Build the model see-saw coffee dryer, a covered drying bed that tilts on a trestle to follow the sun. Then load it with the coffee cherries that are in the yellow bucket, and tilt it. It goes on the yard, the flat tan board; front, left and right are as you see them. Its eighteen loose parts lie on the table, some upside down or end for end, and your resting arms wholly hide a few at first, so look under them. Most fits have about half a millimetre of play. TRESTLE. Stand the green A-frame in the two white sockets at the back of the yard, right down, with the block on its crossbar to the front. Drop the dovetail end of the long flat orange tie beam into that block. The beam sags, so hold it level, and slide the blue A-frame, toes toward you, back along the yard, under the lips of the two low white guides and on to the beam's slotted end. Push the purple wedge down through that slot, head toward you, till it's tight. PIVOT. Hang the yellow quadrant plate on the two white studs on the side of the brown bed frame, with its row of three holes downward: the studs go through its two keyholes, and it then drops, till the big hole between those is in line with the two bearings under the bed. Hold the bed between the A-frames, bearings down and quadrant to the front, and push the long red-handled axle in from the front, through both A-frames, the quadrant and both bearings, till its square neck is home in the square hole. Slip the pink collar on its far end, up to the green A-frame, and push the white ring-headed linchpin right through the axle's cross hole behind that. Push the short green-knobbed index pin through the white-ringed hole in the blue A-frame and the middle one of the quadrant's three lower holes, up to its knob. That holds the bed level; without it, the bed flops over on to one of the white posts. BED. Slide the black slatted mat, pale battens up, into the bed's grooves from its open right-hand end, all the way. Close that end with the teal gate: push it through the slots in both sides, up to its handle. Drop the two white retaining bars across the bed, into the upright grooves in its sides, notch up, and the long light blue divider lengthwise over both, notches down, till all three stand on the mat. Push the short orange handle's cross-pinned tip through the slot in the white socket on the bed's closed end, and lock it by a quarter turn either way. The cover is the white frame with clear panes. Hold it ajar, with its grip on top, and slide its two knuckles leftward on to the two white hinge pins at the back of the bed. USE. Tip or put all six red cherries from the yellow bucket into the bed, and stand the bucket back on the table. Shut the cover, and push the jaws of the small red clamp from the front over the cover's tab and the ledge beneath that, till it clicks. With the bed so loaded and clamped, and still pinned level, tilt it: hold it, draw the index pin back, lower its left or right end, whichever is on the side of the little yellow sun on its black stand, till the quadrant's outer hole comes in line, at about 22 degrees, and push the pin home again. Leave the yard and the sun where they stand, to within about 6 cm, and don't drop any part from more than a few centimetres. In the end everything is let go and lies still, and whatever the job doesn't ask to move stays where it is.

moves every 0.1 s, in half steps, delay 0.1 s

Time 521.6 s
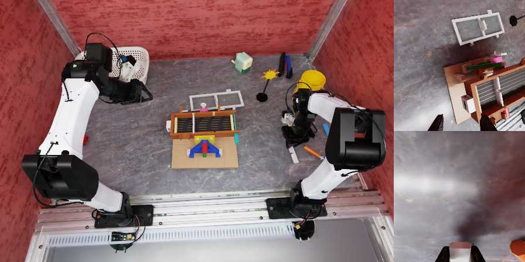C560 R585702350502598482599501515018 L455649369551579533586454478035

R484386507510522505490 L655452523513512487500
R469380516515536513490 L657450513513512485500
R440380540523546523490 L648454505511512485500
R418384557528552534490 L640462502509510485500
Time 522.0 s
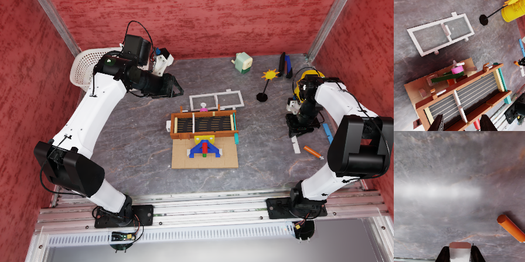C560 R584688355499599488600502509018 L478644370558575530581451467035

R396388570530548542490 L620480507507506488500
R377390575531542550490 L603494514507502490500
R365392572529534554490 L577504523506498492500
R362394572529528558490 L556508527508496492500
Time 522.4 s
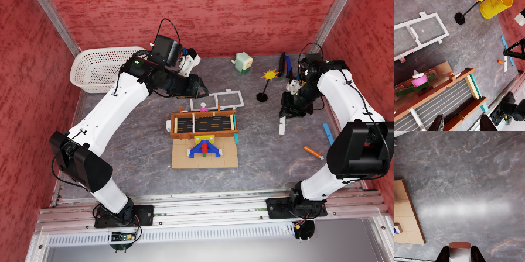C560 R571672367481598506597520489018 L498642368565572526575447461035

R360398566527518558490 L535498526508496494500
R360400564525510558490 L521494521508496496500
R362408556523502553490 L513496515506498498500
R367412548521496551490 L511496511
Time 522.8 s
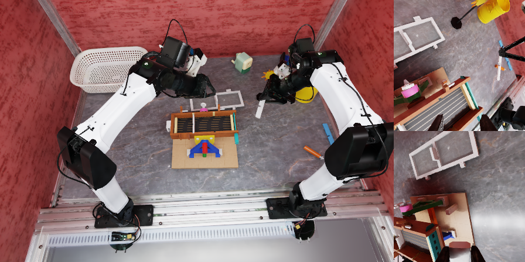C560 R548657377454586521586549484018 L504644370566570527574445461035

R368418538523490549490 L512496509
R366420532523486547490 L512496509
R374432525525482544490 L510498507
R385442519526480540490 L506496506
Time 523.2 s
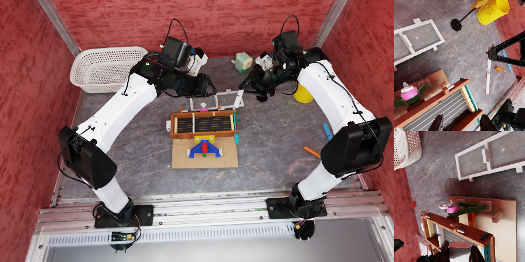C560 R531650381438575523575565491018 L505644370566570528574446461035

R417464517524486529490 L502494504
R441486513519490521490 L502494502
R467496508513494513490 L500494502
R479488509512496509490 L500494500
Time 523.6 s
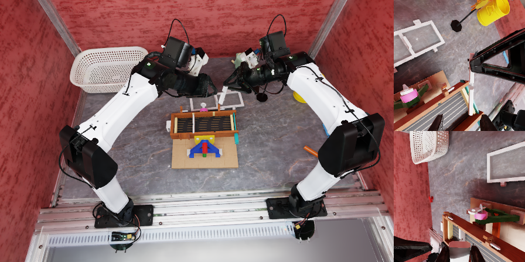C560 R517647383425563522565576502018 L505644371566570529574446461035

R486482507512498507490 L500496500
R488484503510498507490
R490486501508498504490
R490488501508498504490
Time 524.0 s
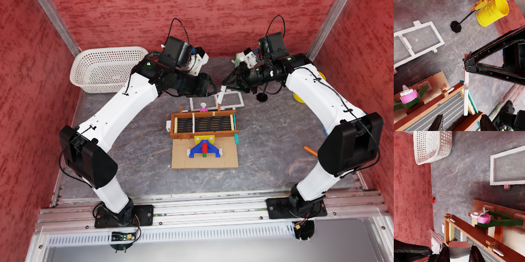C560 R516647384424561523563577504018 L506644371566569529574446460035

R492488500506498504490
R494490498
R498490498
R500492498
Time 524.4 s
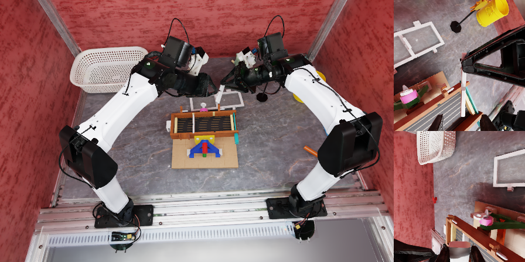C560 R515647384423559524562578505018 L506644371566569529574446460035

R500492498
R500492496
R500494496
R502494496
R502494498
